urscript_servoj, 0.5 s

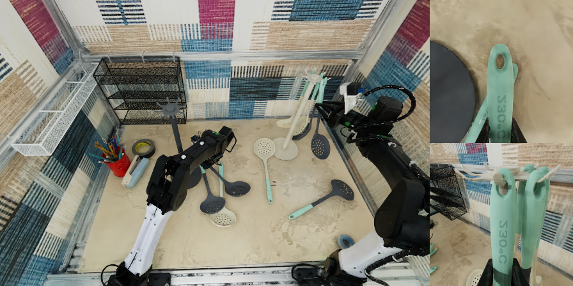R joints -19 97 77 14 -56 -5, 494 -332 325, 80 60 -9, 60 -80 -3, 17. L joints -33 140 119 -62 -25 -72, 459 95 31, 30 29 -91, 66 -75 -2, 18. Camera -47 57 795, 63 -1 -78, -3 -100 -1
servoj([-0.3314, 1.6964, 1.3367, 0.2378, -0.9795, -0.0817]) # right
rq_move(209) # right
servoj([-0.5708, 2.4400, 2.0802, -1.0882, -0.4287, -1.2591]) # left
rq_move(204) # left

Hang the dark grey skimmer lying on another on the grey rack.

servoj([-0.3466, 1.7336, 1.3759, 0.2585, -1.0103, -0.0965]) # right
rq_move(255) # right
servoj([-0.5720, 2.4321, 2.0728, -1.0834, -0.4337, -1.2604]) # left
rq_move(255) # left
